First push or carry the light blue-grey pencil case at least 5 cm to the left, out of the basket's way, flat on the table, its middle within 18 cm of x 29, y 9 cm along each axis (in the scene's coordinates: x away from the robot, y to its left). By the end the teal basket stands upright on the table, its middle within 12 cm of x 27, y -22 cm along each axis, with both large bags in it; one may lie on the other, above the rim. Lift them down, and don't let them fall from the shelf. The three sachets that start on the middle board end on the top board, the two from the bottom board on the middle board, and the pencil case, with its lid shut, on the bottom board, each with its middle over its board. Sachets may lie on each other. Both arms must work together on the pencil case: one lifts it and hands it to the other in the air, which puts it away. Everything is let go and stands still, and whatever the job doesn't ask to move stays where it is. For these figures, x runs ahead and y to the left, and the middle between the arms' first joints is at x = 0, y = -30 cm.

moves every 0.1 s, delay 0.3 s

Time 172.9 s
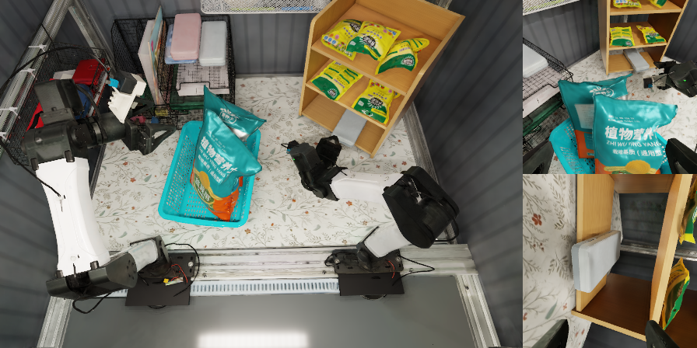C562 R554704382544534583515406531060 L444637358568543559566498425090

done
